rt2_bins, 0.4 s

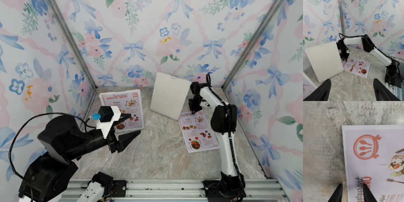R 483 -239 17, -3 0 -100, -99 -14 3, 32. L 148 139 426, 50 -85 -16, -86 -50 0, 69. Camera -51 74 797, 63 0 -78, 0 -100 0

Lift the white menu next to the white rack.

0 128 128 124 128 128 128 179 128 128 128 128 128 128 61
